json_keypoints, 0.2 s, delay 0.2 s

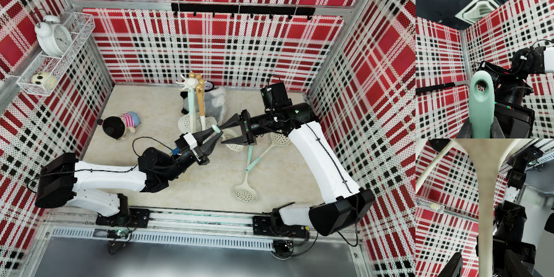R 189 -67 339, -8 91 -40, -90 -24 -35, 40. L 155 -43 400, 45 -73 51, -76 -61 -21, 19. Camera -196 -35 885, 56 3 -83, 6 -100 1
{"right": {"points": [199.1, -176.5, 387.2, 216.2, -60.0, 349.3, 161.7, -74.5, 328.0]}, "left": {"points": [100.5, 45.0, 338.8, 140.0, -54.7, 395.9, 169.6, -30.9, 403.9]}}

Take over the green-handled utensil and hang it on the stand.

{"right": {"points": [206.3, -202.1, 394.0, 227.2, -88.3, 350.1, 173.0, -103.1, 327.6]}, "left": {"points": [94.8, 55.5, 336.1, 141.0, -38.7, 395.2, 156.3, -26.5, 399.3]}}
